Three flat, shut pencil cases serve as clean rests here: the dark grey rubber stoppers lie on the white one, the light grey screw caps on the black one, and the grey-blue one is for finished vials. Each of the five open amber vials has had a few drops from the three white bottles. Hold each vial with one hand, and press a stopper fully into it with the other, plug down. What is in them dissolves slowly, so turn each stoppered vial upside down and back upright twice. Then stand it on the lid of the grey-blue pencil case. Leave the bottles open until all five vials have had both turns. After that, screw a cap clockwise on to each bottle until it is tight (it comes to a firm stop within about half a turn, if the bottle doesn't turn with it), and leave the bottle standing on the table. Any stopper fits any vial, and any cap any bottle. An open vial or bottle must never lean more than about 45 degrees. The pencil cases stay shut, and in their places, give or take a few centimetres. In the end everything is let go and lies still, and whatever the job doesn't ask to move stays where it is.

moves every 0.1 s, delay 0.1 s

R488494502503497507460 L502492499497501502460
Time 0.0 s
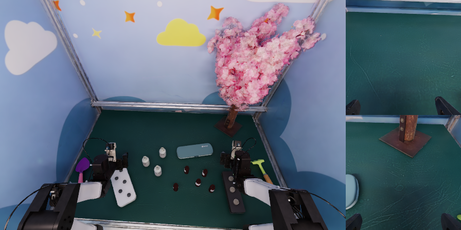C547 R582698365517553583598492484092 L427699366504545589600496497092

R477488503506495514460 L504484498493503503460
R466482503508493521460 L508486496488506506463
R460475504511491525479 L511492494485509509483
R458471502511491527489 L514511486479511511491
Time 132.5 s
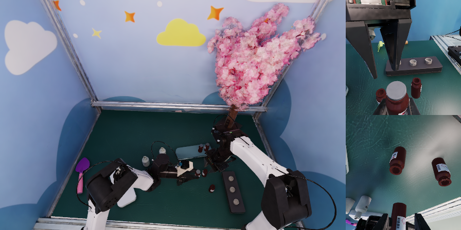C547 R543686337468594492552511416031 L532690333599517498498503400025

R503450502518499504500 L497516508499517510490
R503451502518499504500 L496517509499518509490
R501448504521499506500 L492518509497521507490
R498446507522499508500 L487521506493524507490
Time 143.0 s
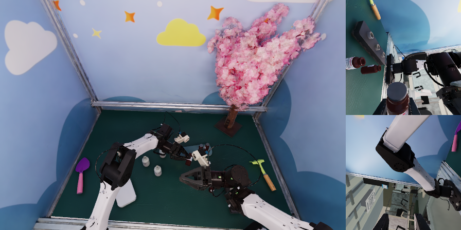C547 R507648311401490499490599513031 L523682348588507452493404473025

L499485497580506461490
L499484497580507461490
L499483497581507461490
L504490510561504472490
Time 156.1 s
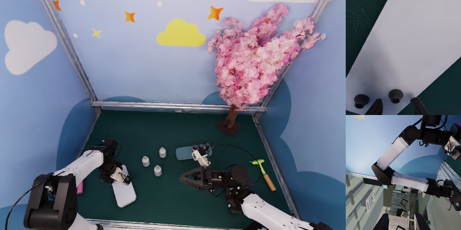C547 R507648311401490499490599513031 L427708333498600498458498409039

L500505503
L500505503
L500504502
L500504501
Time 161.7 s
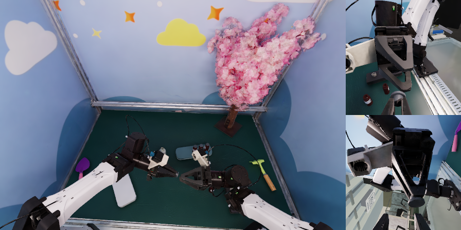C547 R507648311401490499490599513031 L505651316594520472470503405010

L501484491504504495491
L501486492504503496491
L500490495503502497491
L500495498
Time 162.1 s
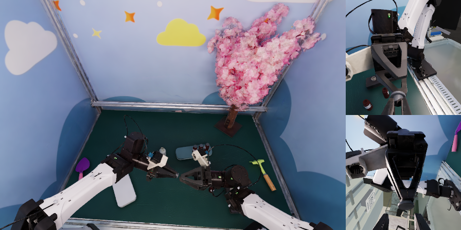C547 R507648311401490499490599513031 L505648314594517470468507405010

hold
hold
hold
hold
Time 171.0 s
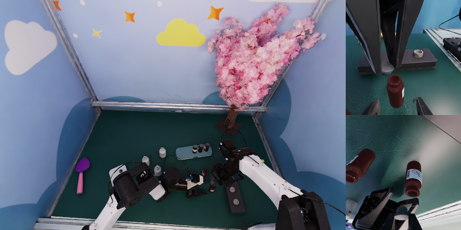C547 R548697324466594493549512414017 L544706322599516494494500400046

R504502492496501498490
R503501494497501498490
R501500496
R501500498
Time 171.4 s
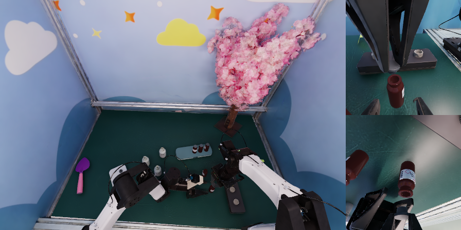C547 R549697322468594491549508413017 L544706322599516494494500400046

hold
hold
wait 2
R500503501499500500490 L506503502
R500505501498501500490 L510506503
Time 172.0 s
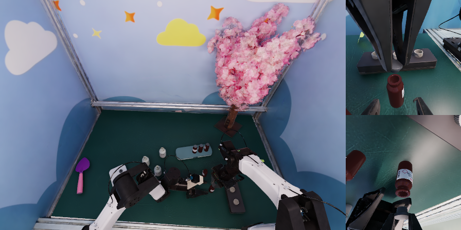C547 R549697321468594490549507413017 L544706322599516494494500400046

R501507502497501500490 L513508504
R501505502 L511514501
R500503503 L509518499497499502500
R500501503 L509517497497500502500
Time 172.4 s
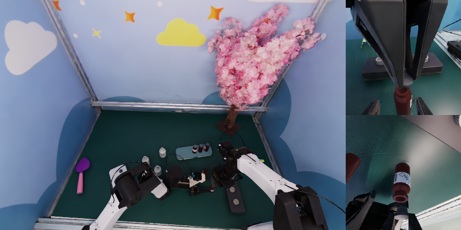C547 R549699321469594487549504413017 L547705324599514495494501400046

R500500503 L511515496
R500500503 L511514496
R499500503 L511514495
R500500503 L508514495
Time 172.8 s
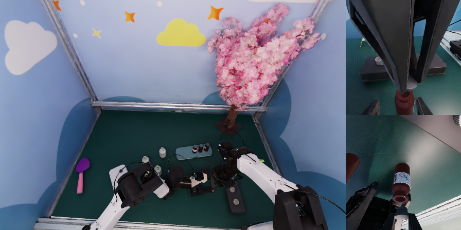C547 R549699321469594486549503413017 L549706325599514495494501400046

R500500503 L505513495498500503500
R500500502 L503513495
L503512496
L503510495
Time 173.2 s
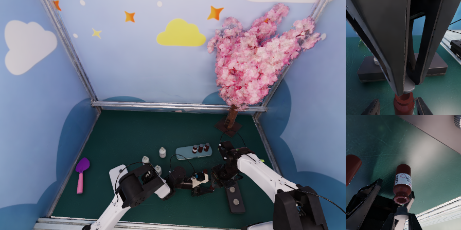C547 R549699322469594487548504412017 L550707325599515495495500400046

L503510495
L502509495
L501507497
L500503500
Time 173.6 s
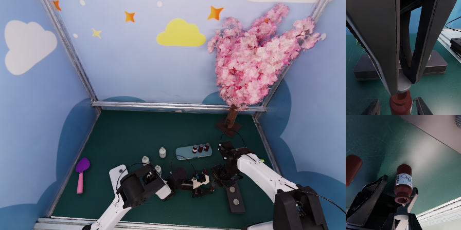C547 R549699322469594488548504412017 L551709323599516494494499400046

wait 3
L502500499
L504500499501501499500
L503500499
L502501498
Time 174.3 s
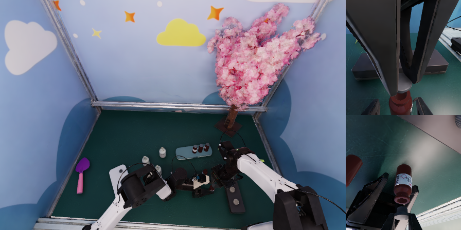C547 R549699322469594487548504412017 L552709324599516494494499400046

L500500498
L501499498
L501499498
L501499498
L500499498
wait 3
R500501502499500500490 L500499499500500499460
R500501503 L500500499500500499460
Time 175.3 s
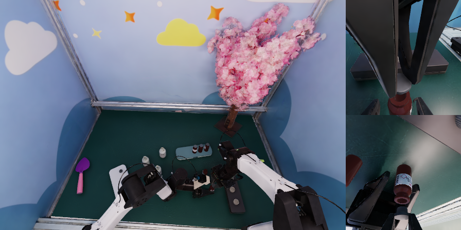C547 R549699322469594487548504412017 L552710323599516494494499400035

R500501503 L500500499500500500475
R500501503 L500500499500500500476
R500500503499501499490 L500500500500500500476
R499501503 L500500500500500500476
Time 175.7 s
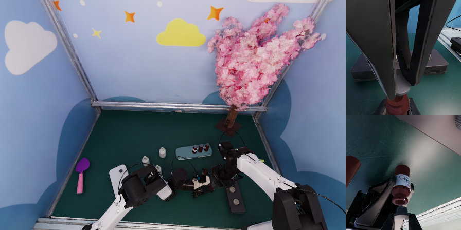C547 R549700322469594486548503413017 L552710323599515494494500400025

R499501503498501499490
R499501503
R500502503498500499490
R500503501
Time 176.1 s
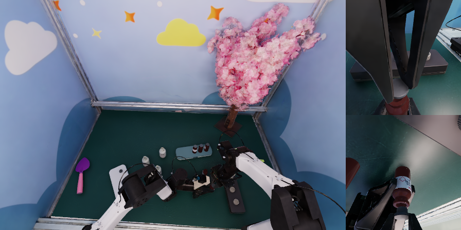C547 R549701322469594485548502412017 L552710323599515494494500400025

R500503501
hold
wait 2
R500504500497501499490
R500507500495501499490
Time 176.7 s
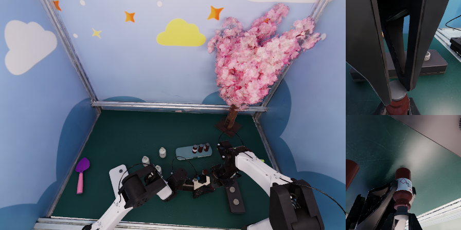C547 R549701322470594484548500412017 L552710323599515494494500400025

R500510500494500498490
R500512499494500498490
R500512499495500498490
R501514499495501498490
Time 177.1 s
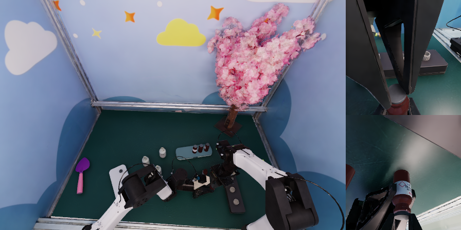C547 R549703322470593478548495412017 L552710323599515494494499400025

R500518498494501498490
R500521498493500498490
R501521497494500498490
R501520497496500498490
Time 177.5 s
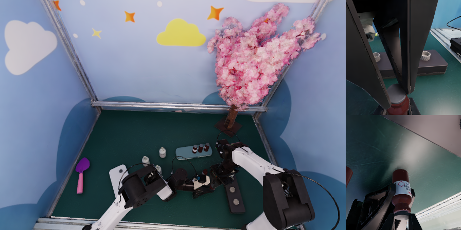C547 R549702322470592475548491412017 L552710323599515494494499400025

R501521497497500498490
R501521497497500497490
R501513497501500498490
R501505497505500499490
R501505497505500499490
R500506499504500499490
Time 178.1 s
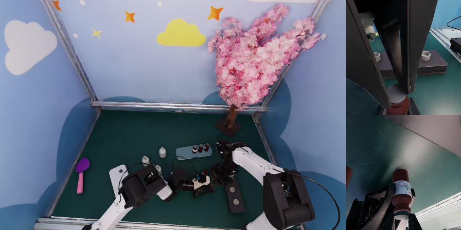C547 R549702322469592476547493412017 L552710323599515494494499400025

R500506499
R500506499
R501506499
R500506499
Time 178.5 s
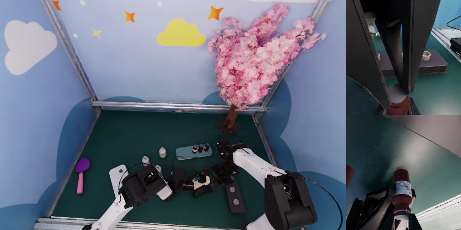C547 R549703322469592478548495412017 L552710323599515494494499400025

R500506499
R501506499
R501506499
R500506499
R501506499
R501506499
R501505499
R501506499500500498516
R501506499500500498516
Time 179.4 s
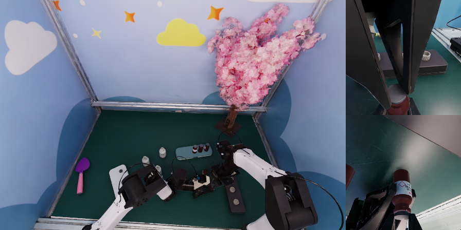C547 R549703322468592478548495412018 L552710323599515494494499400025

R500506499500500498513
R500503499
hold
hold
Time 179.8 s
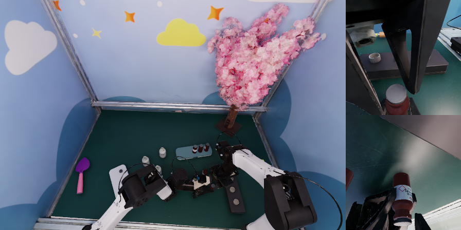C547 R549704323470593479548495412032 L552709323599515494494501400025

R517487508 L492483499
R533474519 L484466499
R534464525502500501500 L483445499
R526460522505498502500 L488425502
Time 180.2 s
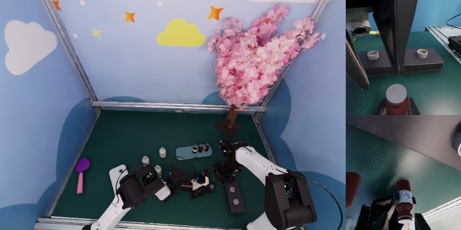C547 R555701327469593481544496410032 L549708322598518494494499400025

R504472514508496505500 L494424507502503499490
R488483514512496508500 L495439506501505503490
R477489519518498511500 L492474513501511510490
R468490527524499514500 L489498519502515515490
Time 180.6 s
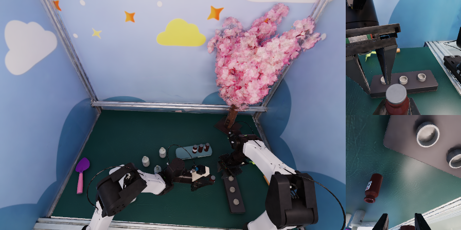C547 R558695333468594488545504411032 L548686325599516493493503400025

R463488530527499517500 L479510523501521515490
R461485534528499519500 L471515521500525514490
R463481533527499519500 L464513514496526509490
R465477531525499519500 L459508506491526505490
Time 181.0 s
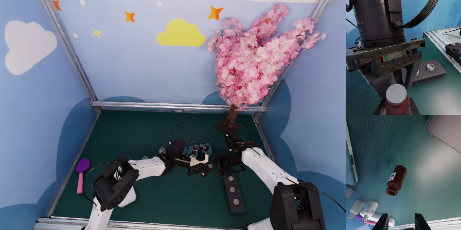C547 R549695339458590507545528415032 L544684338595527482479508403025

R469475526522498517500 L461501498489524501490
R471473523521497517500 L463487497489520495490
R471472520521496517500 L464478496488517490490
R471471517521496517500 L463473497487515488490
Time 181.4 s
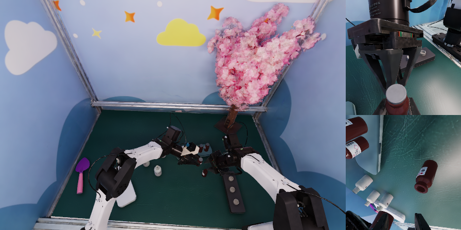C547 R542692344447582521541547421032 L534684345589528465462504408025

R467465515523494519500 L466480501487512486490
R464459514525493520500 L469490501487509485490
R462453510526491522500 L477497494466503498490
R462450507527490523500 L487496491447499511490
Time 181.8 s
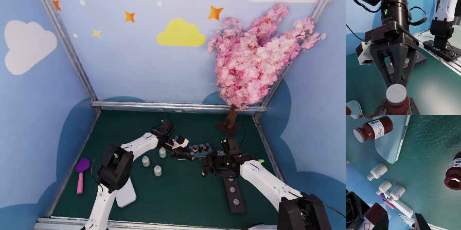C547 R534688346436570531536563432032 L525680350588517456455502411025

R465447501527489524500 L494489491434497521490
R466445497528488524500 L497485493427496526490
R468442491528486524500 L498487494422495529490
R469440486528485524500 L498491494419494531490
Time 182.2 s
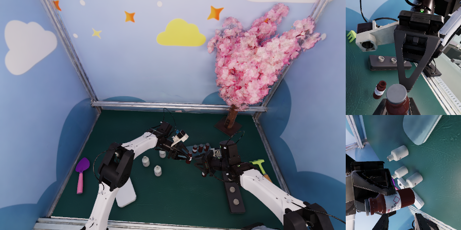C547 R523679344421549537527582450032 L523680349588513454469442425025

R473439480528484523500 L497493494417494533490
R475439475528484523500 L497493495417494533490
R479440469528483522500 L497493494418494533490
R482442465528482522500 L498492495419494533490
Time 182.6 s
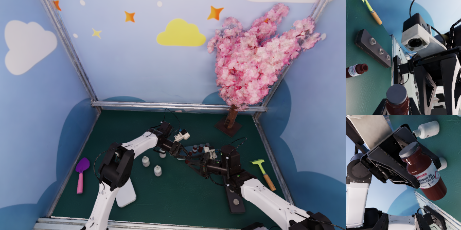C547 R517670338411530534518593467032 L523681349588512454499404473025

R488451473523486517500 L499491495438495523490
R492453470523486516500 L499491496439495523490
R493455466524485516500 L498491496438495523490
R495461467521487514500 L498486496448496519490
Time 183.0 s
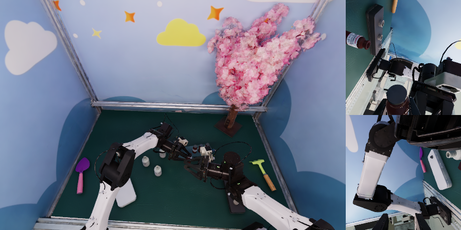C547 R512662330404512526508598484032 L523682349588512454529410532025

R496463467521487513500 L498485496450497518490
R499464469520488512500 L498486494453497516490
R500467469519488511500 L497485495455498515490
R500470472518489510500 L497485495460498513490
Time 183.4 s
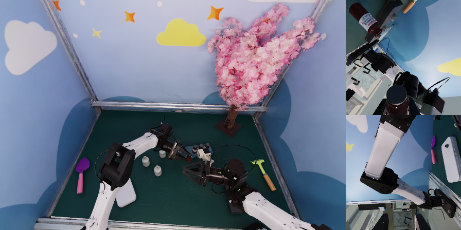C547 R511656321401500516500600497032 L523682349588512455543443569025

R500475478515492509500 L497485495469499509490
R499477481513492508500 L498485495470499508490
R498479483512493507500 L498485495470499508490
R497479484512493506500 L498485495469499508490
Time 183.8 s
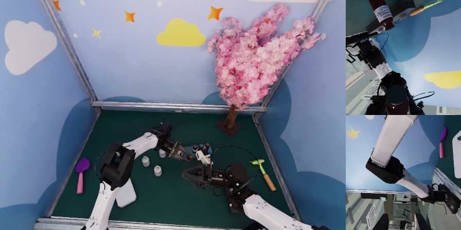C547 R510653317401495510496600503032 L523682349588512455546463581025

R496482486511493505500 L498485496470499508490
R496483487510493505500 L498485495471499508490
R496483488510493505500 L498486495472499507490
R497482489510494506500 L498485495475499506490
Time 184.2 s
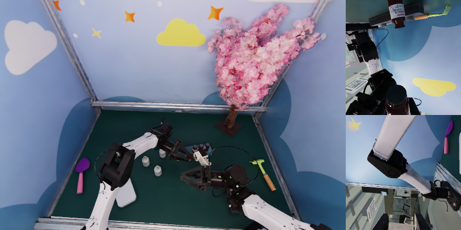C547 R508652314400494504494600505032 L523682349588512455547487588025

R499481491510495505500 L498486495481500503490
R500482493510497505500 L497486494486501501490
R501483494509497505500 L497485494510503489490
R501483495509498505500 L497485494532505479490
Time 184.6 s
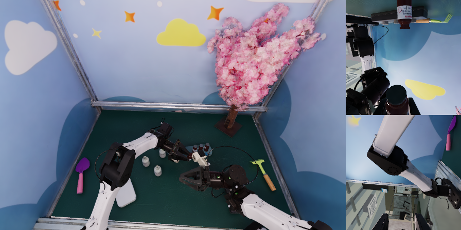C547 R507652313400493502493600506032 L523683350589512455545498589025

R501483495509498504500 L497485494550507470490
R501484495508498504500 L497482494561508466490
R501485496508498504500 L498478494568509463490
R501487497507499503500 L497477494571510461490
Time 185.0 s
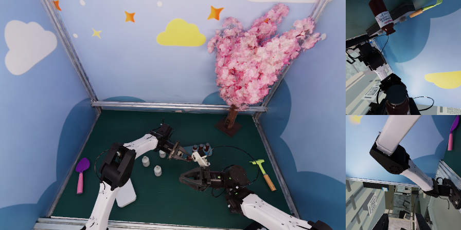C547 R507650312400491500491599508032 L523685349589511455544451575025

R501490498505499502500 L497477494572510461490
R500495499503500501500 L497477494572510460490
L497477494572510460490
R500502501 L497479495572510460490
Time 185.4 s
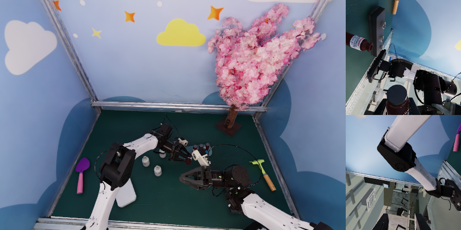C547 R507647311401489498489598513032 L523684349588511455522404518025

R500502501 L498479495573509460490
R500502501 L498479496573509460490
R500502501 L498480495573509460490
R500502501 L497479495574510460490
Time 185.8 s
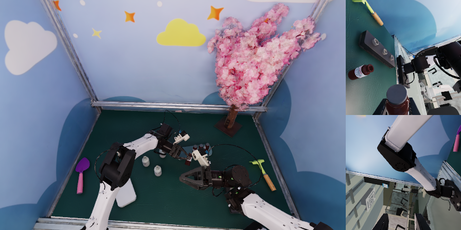C547 R507647311401489498489598514032 L523684349588512454482419445025

R500502501 L497477494575510459490
R500502501 L497476495575510459490
R500502501 L498476495553508469490
L498476495532506479490
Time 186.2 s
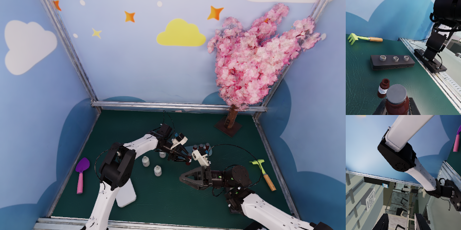C547 R507647311401489498489598514032 L523684349588512454458475413025

R500502501 L498477495515504487490
L497481494505503492490
L497483494500502494490
L497483495498502495490
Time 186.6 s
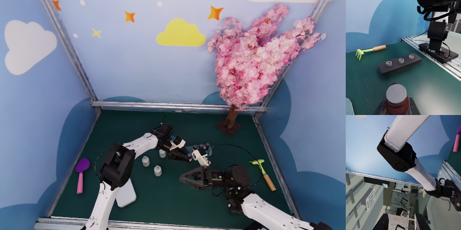C547 R507647311401489498489598514032 L523683349588512454453499412025

R500502501 L498484496497502496490
L499486496498501497490
L499489498
L499493499
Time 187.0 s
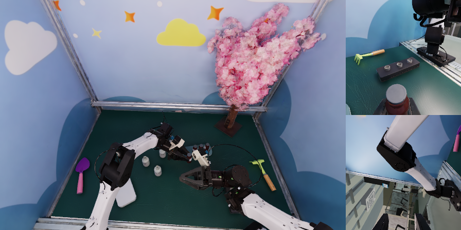C547 R507647311401489498489598514032 L523680348587508452452500412025

L499496499
hold
hold
L500503500
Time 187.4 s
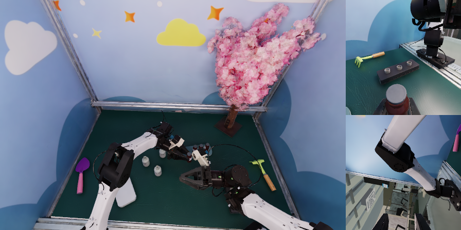C547 R507647311401489498489598514032 L522678347587507452452500412025

L500502500
hold
hold
hold
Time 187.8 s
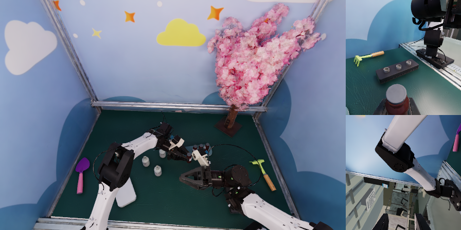C547 R507647311401489498489598514032 L522679347587507452452499412025

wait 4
L500501500479499511490
L500501501459497521490
L501501501442496529490
L501505501432495533490
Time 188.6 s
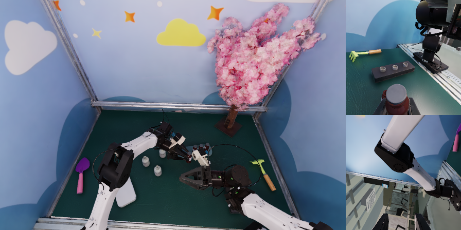C547 R507647311401489498489598514032 L522677347587507452454478414025

L501508501427494536490
L501509502425494537490
L501509502424494537490
L501507502425494537490
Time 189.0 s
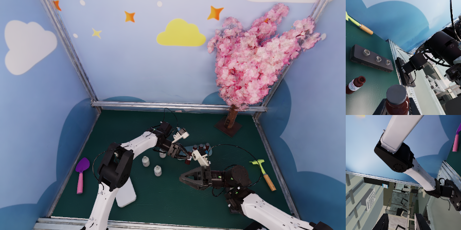C547 R507647311401489498489598514032 L522677347587507452482412456025

L501507502425494537490
L501507502425494537490
L501507501425494537490
L501507501425494537490
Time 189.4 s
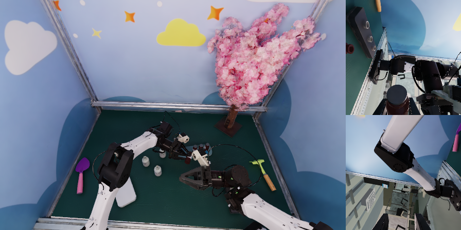C547 R507647311401489498489598514032 L522677347588506452515402516025

L500507501425494537490
L501505502426494537490
L501505502426494537490
L501505502425494537490
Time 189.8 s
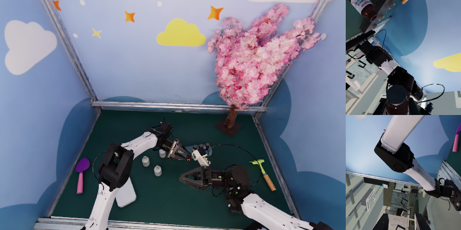C547 R507647311401489498489598514032 L522678348588506453543446573025

L501504502446496527490
L501505502466497517490
L501504502503500499490
L501505502531502485490
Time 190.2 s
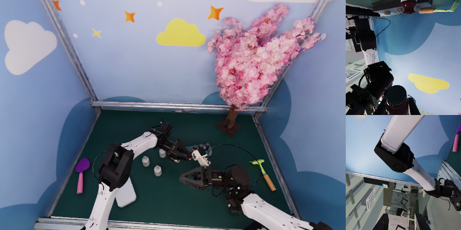C547 R507647311401489498489598514032 L523678348588507453547497588025

L500503501552504475490
L500500501565504469490
L500500501571505466490
L500500501574505465490
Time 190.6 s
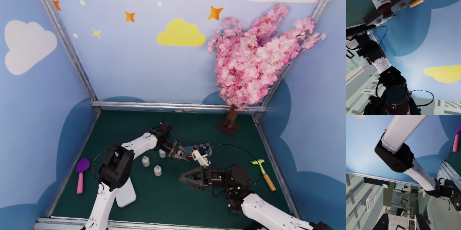C547 R507647311401489498489598514032 L522679348588506453544452576025

L501500502576505464490
L501500502577506464490
L501500501578506463490
L501499502578506463490
